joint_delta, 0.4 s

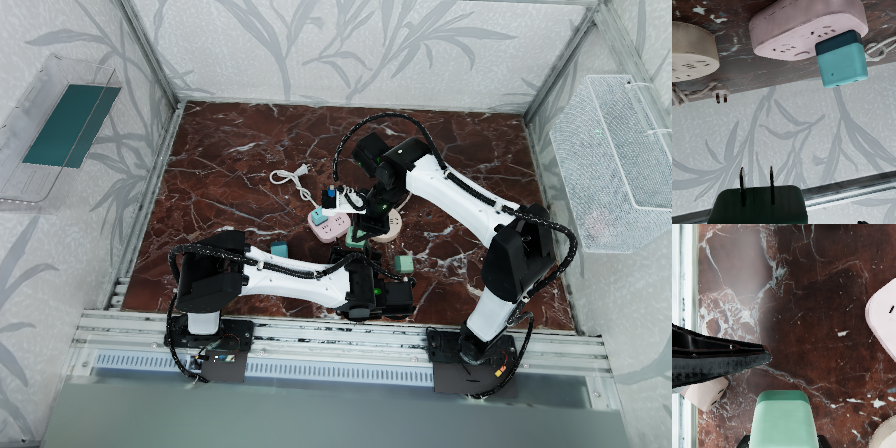R joints 42 100 88 -72 -26 -46, 208 -24 164, -22 38 -90, 97 3 -23, 26. L joints -84 105 73 -54 -65 104, 185 -14 151, 90 9 -43, -1 99 17, 62. Camera -173 9 922, 47 2 -88, 5 -100 1

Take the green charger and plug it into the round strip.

R433537526528576376474 L473552630357614270514
